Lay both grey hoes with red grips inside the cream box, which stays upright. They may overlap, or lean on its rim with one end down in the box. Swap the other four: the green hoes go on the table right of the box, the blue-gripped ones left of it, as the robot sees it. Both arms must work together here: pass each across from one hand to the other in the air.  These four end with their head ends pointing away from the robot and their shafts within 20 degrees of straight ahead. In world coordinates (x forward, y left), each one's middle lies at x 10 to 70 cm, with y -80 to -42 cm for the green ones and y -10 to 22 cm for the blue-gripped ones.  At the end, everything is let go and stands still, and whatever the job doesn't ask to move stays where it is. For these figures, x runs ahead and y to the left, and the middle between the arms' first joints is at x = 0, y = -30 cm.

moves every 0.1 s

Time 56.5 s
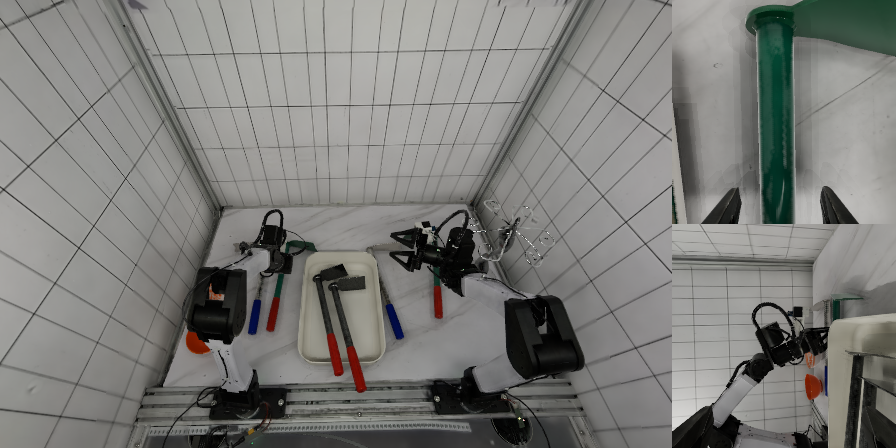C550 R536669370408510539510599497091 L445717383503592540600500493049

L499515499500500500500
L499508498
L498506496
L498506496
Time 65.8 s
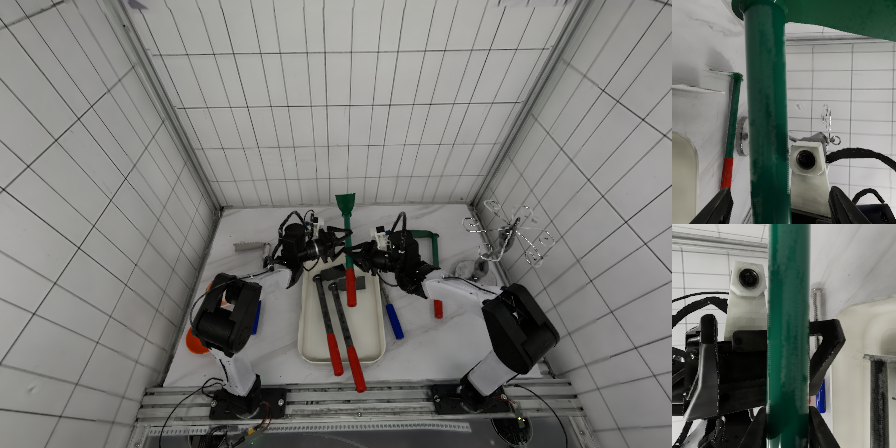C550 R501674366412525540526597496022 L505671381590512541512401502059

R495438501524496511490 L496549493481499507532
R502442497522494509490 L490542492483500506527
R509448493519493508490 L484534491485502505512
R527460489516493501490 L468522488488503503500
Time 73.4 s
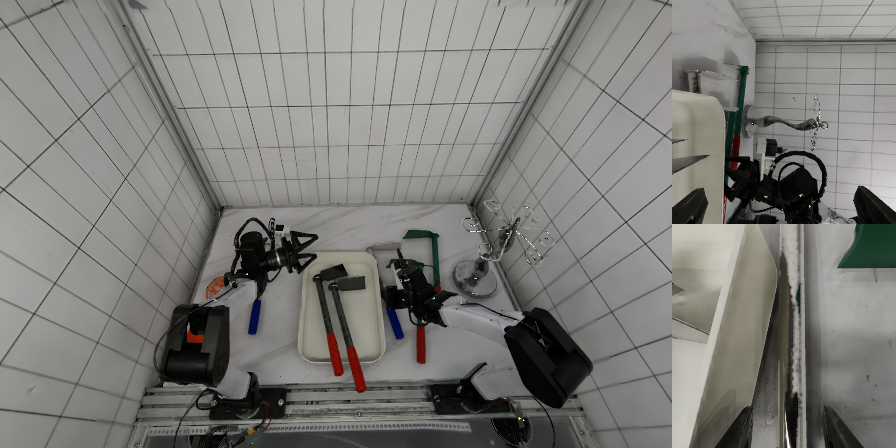C550 R537714351465578551593530519041 L479668371590511541511401504091

R494518506504502500500
R496510507503502500500
R499504505503502500500
R502504504502502499500
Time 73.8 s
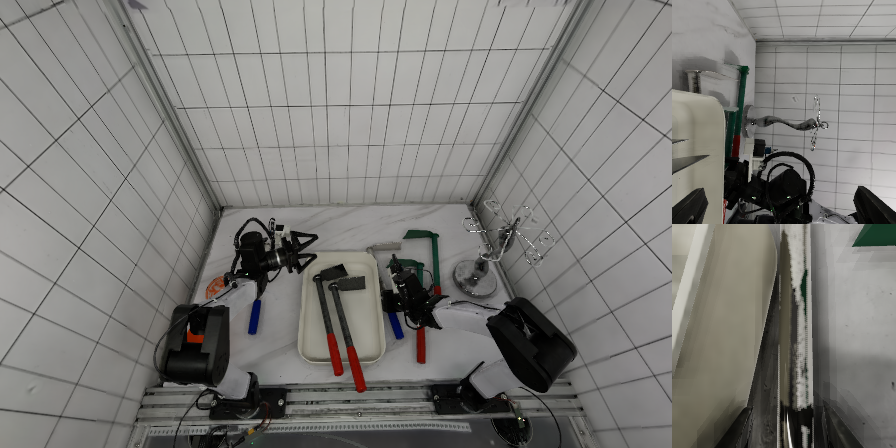C550 R535719351464578551593530520041 L479668371590511541511401504091

R503503502501502498500
R503502502501502498500
R503501502501502498500
R504500503501502498500
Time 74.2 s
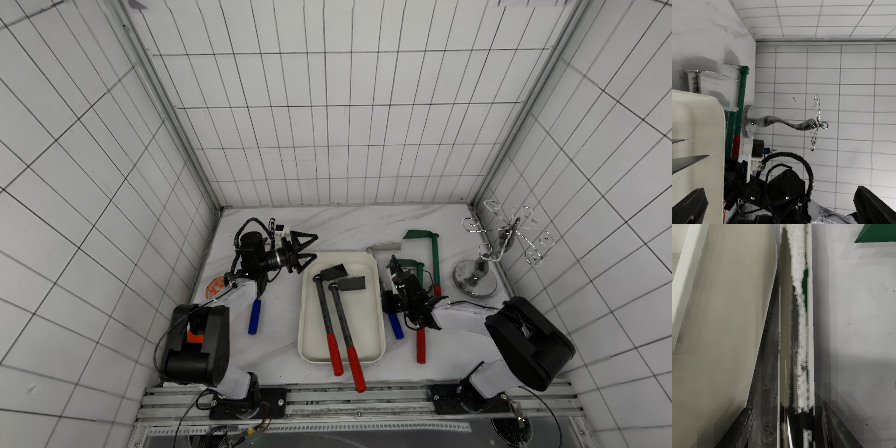C550 R535719351464578551593530520041 L479668371590511541511401504091

R504500503501502498500
R504501503501502498500
R503501502
R502500502
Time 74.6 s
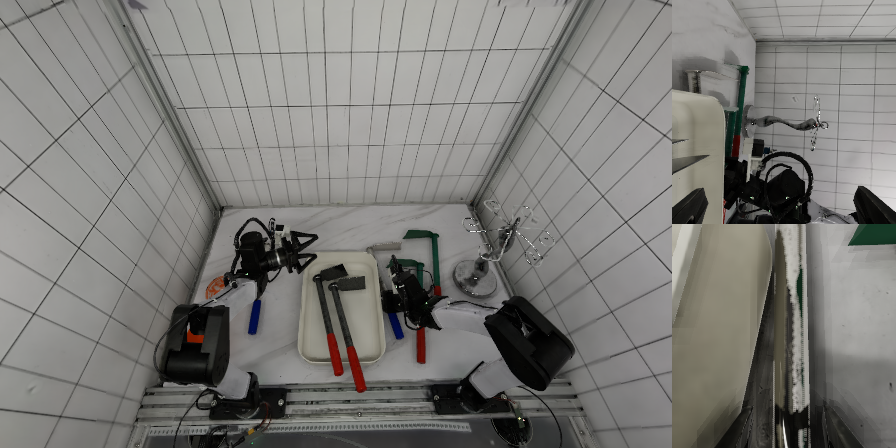C550 R536719352466578552594529519041 L479668371590511541511401504091

hold
hold
hold
hold
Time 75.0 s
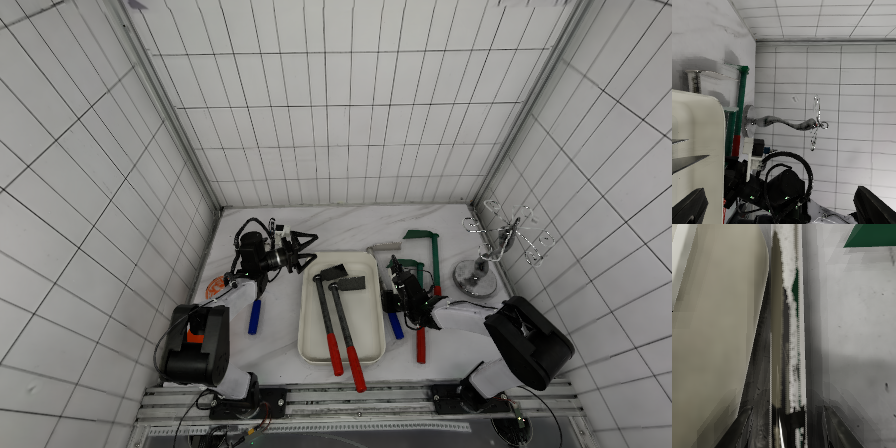C550 R536719352466578553594528518041 L479668371590511541511401504091

R499502500500500500460
R498505500500500500460
R498504500500500500480
R499504499500500500480
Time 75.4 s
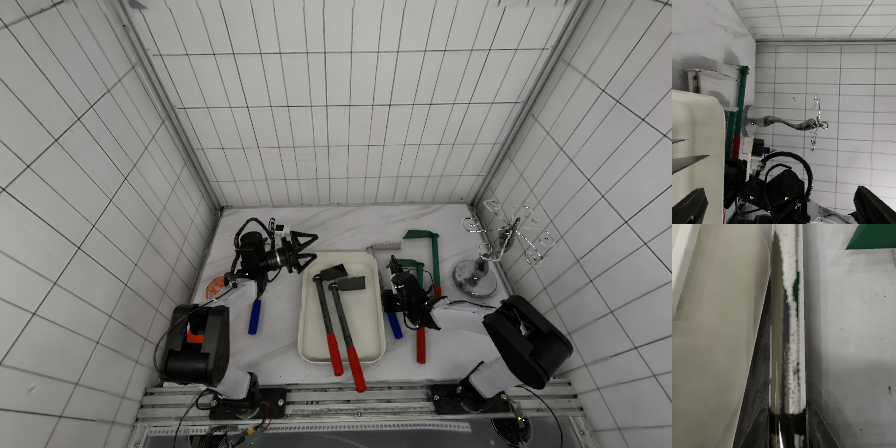C550 R536719352466578553594528518021 L479668371590511541511401504091

R494486511507500503480
R489469524515500507490
R489462525515500507490
R489455526516500507490
R491450524515500506490
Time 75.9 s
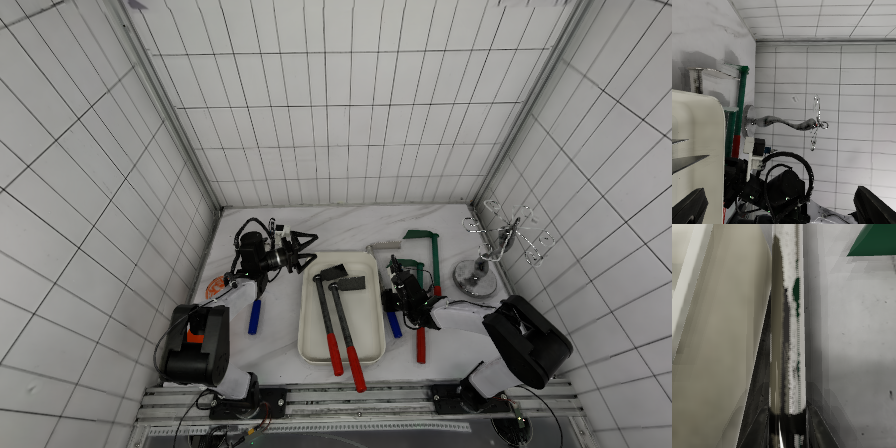C550 R535718353466577554594529518021 L479668371590511541511401504091

R493443523514500506490
R493432523517499510490
R493425522519498512490
R492415520525496519490
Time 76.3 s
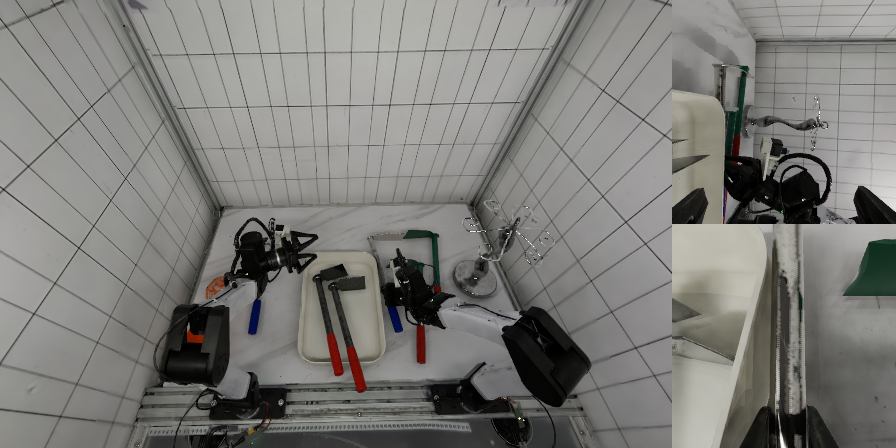C550 R535709355463572559593531519021 L479668371590511541511401504091

R490407518530495525490
R491396509537492535490
R493389501542490542490
R495391493539489546490
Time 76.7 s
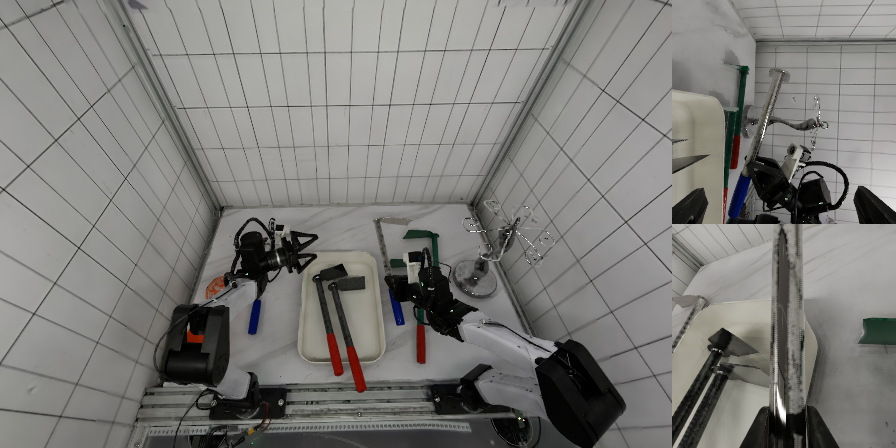C550 R536692355448549570583548529021 L479668371590511541511401504091

R495391489537488549490
R492395487527486550490 L505494505501499497500
R491401485519483550490 L510487509502499494500
R491402486512482550490 L519481516503498490500
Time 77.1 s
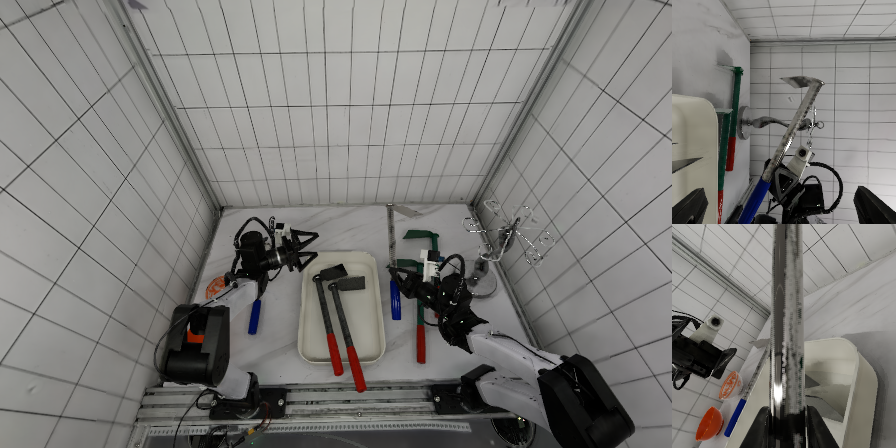C550 R536674354431511571551577538021 L480664371591507541508400501091

R492405486509481550490 L527479521502497488500
R491418489502483549490 L532484524499497487500
R491427492496484549490 L532485525498496487500
R484435497492487547490 L532487524498495487500
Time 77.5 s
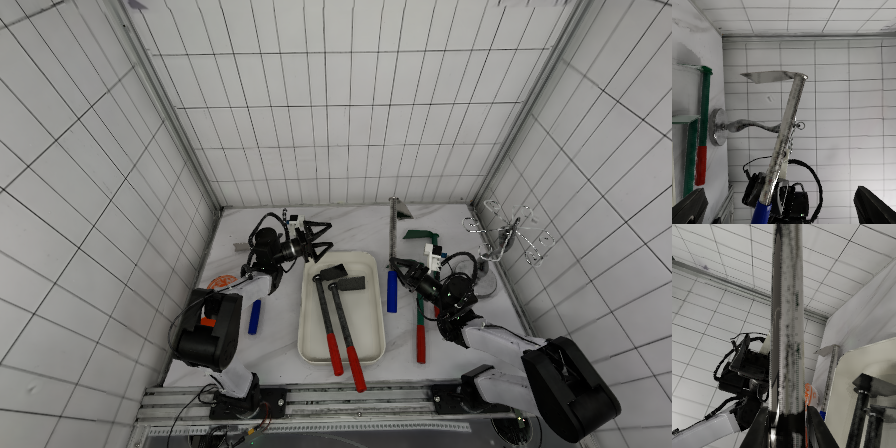C550 R533665355425490566509596525021 L492658376592497539497400498091

R477438502489490546490 L533489523498495488500
R465445504492493536490 L534494521497495491500
R463452508495498527490 L535498519496494493500
R468462505500499516490 L530501513496496496500
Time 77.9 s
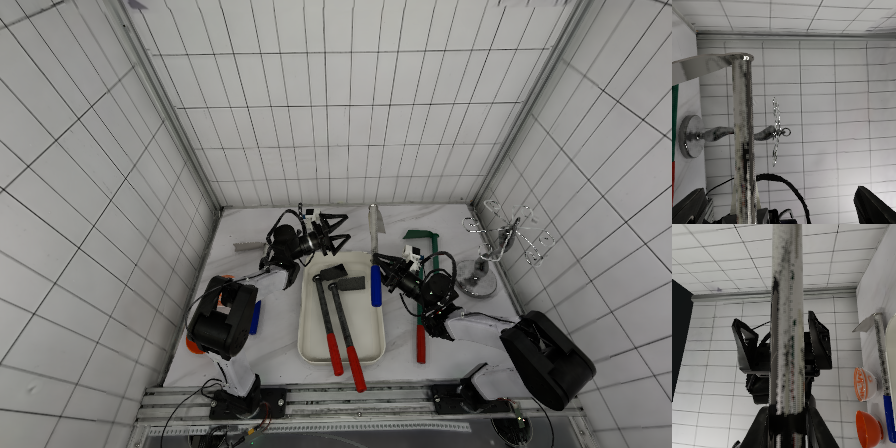C550 R519663356423486563482598500021 L504653379591489539489401497091

R474470502504499508490 L525505508496498498500
R488472500507500505490 L514509508496497499500
R496470501509501505490 L506513509495497500500
R501466501512502505490 L500516511495496500500
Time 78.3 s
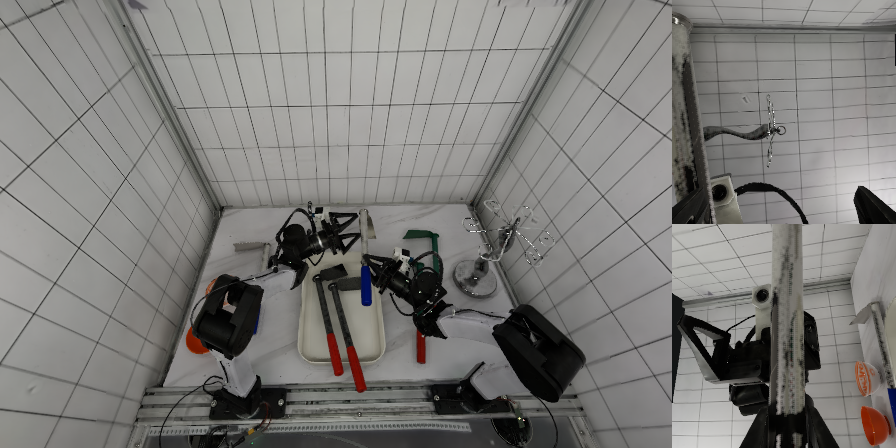C550 R514665356423490563482598493021 L510651378592487538487401495091

R501463500513501506490 L500517511495497500500
R501461499514501506490 L500516510495497500500
R500460499514500506490 L500515509495497500500
R501463498513500506490 L499511507496498500500
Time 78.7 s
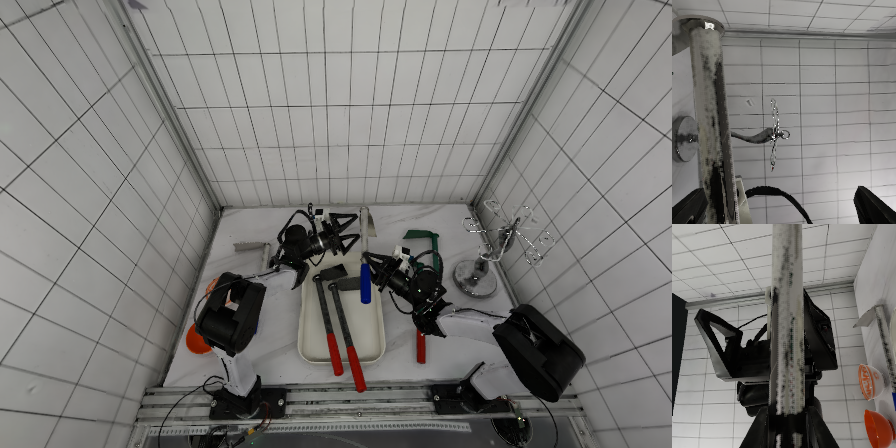C550 R513663357424488564480598495021 L510654380591488540488401498091

R502469496512500505490 L499506504
R502476495510500504490 L499503502
R502482496507500503490
R502487496505500502490
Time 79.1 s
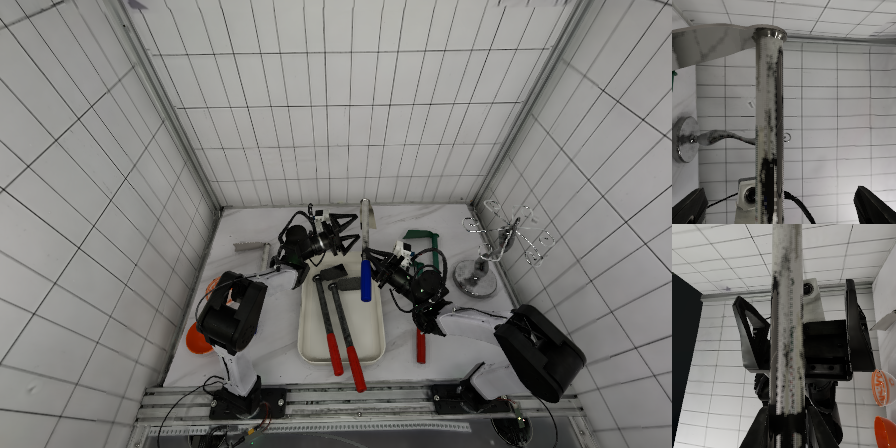C550 R514657357424481563477597503021 L510656380591489541488401500091

R501492497503500502490
R500497499
R499502500
R499505501
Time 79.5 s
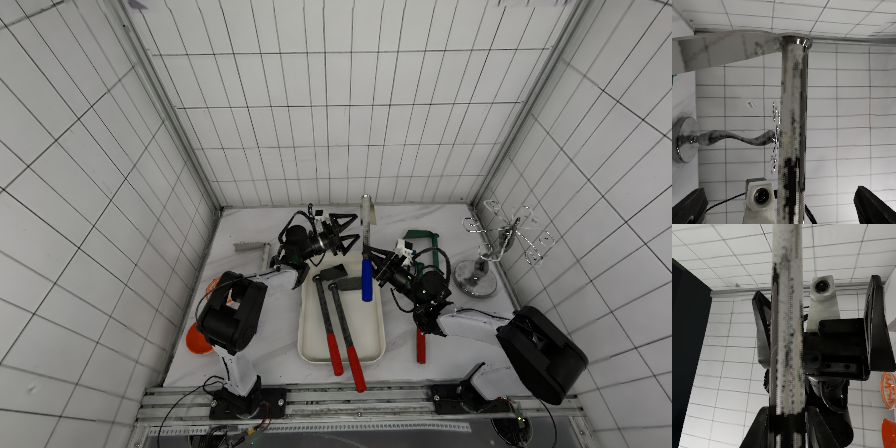C550 R514655356425477562475597506021 L510655380591489541488401500091

R499505501
R500506501
R500505501
R500505501
R500505501
R500505501
R500505501
R500505501 L516494498502503499460
R499505501 L533489496504507498460
R499505501 L532488496504507498460
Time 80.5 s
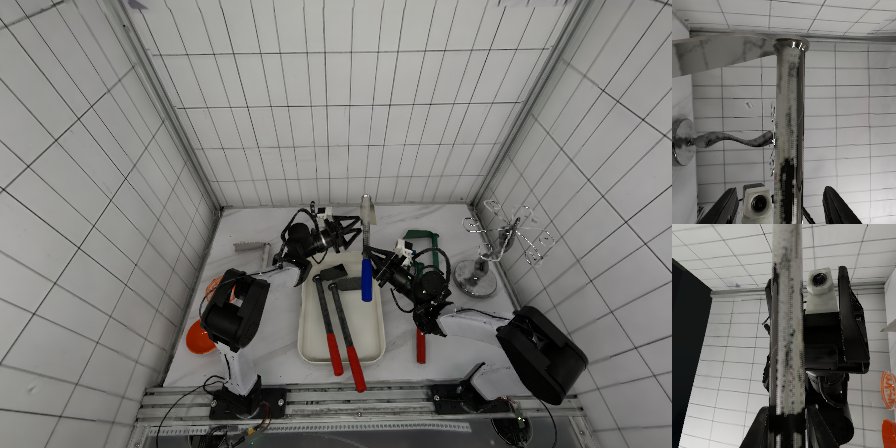C550 R514655356425477562475597506021 L514654382591487538487401498048

R500505501 L525491493503505499460
R500504501 L511495495501502500460
R500503500 L504497498501501500476
R500503500 L503497499501501500479
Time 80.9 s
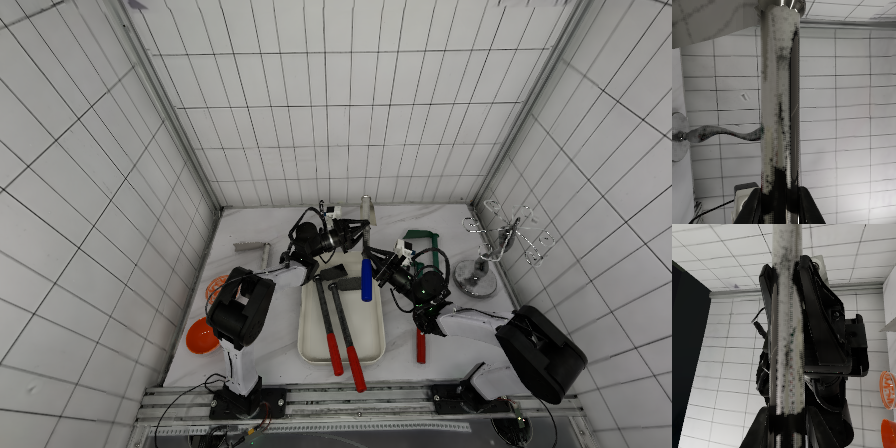C550 R514655356425477562476597506021 L518653380593486535486401497021

R500502500 L503497499501501500479
R500502500 L503497499501501500479
R500503500 L503497498
R500503500 L503497498
R499502500 L502497498
R499502500 L501497499
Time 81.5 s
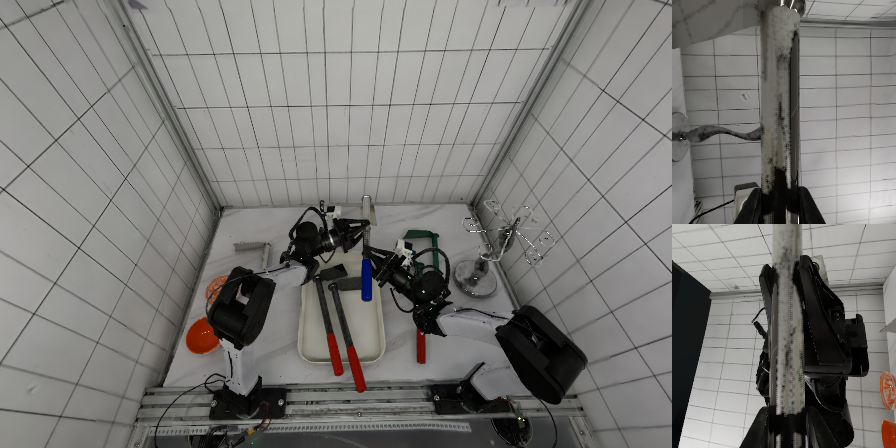C550 R514655356425477562475597506021 L518653380593486534486401497021

R500502500 L501497500
R500502500 L500498500
R500502500 L500498500
R500503500 L500498500
R500503500 L500498499
R500503500
R500502500
R500503500
R500502500
R500502500
R499530502488499494540 L497478497508499496490
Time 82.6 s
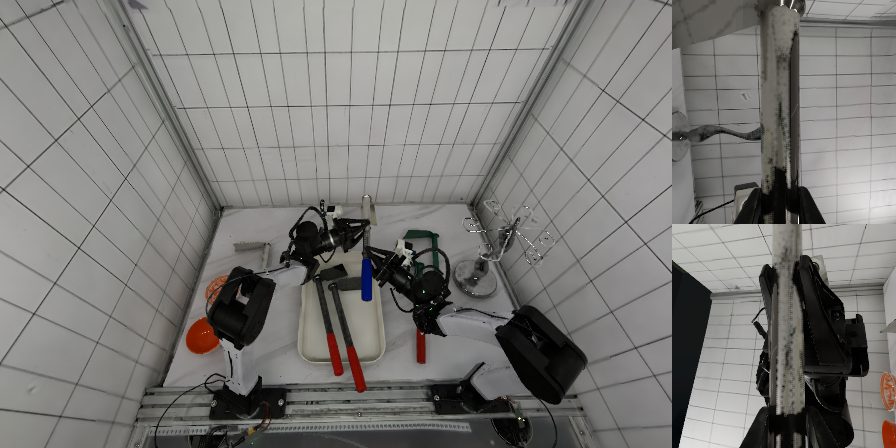C550 R514655357425477562475597506021 L518653380593486534486401497021

R498557503477499489540 L495459494515498492490
R498563503476499489540 L494454493516498491490
R499559501478499490534 L494450492516498491490
R505550499482498492528 L488455492514499492490
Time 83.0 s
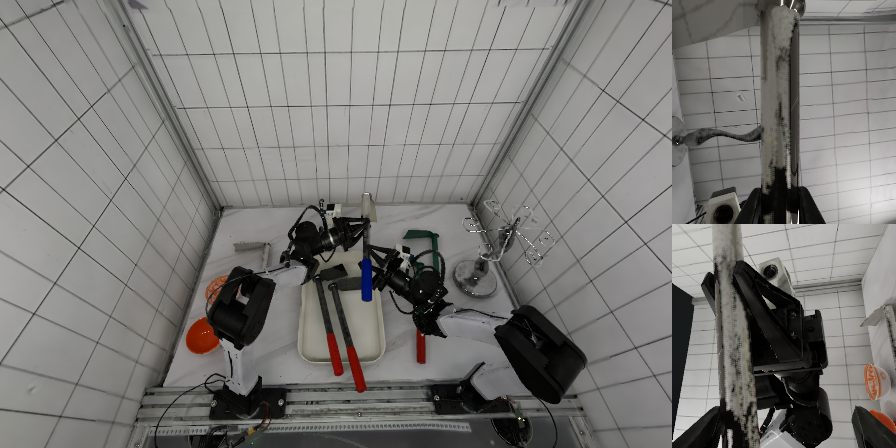C550 R513662356423486563480598496085 L518651380593483534485401492021

R511544497484498494512 L482460491513500493490
R524545496483495494500 L469473493511501498490
R534548494482491493500 L456484496510500504490
R537547498483483488500 L448500500507499514490
